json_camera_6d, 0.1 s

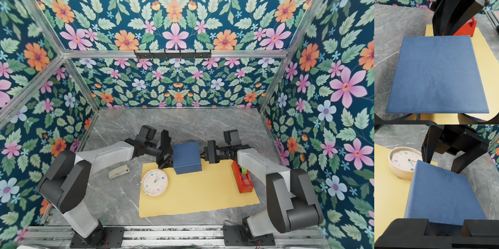R 76 158 789, -85 19 50, -4 -96 29, 10. L -74 178 795, 84 32 45, 8 73 -68, 69. Camera 806, 0 -63 -78
{"right": {"position": [0.076, 0.158, 0.789], "rotation": [-0.529, -0.226, -0.818, -0.041, -0.956, 0.291], "gripper": 0.010}, "left": {"position": [-0.074, 0.178, 0.795], "rotation": [0.542, -0.603, -0.585, 0.084, 0.731, -0.677], "gripper": 0.069}}

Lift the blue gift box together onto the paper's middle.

{"right": {"position": [0.087, 0.197, 0.760], "rotation": [-0.475, -0.274, -0.836, -0.052, -0.940, 0.337], "gripper": 0.010}, "left": {"position": [-0.039, 0.180, 0.752], "rotation": [0.472, -0.566, -0.676, 0.056, 0.784, -0.618], "gripper": 0.070}}
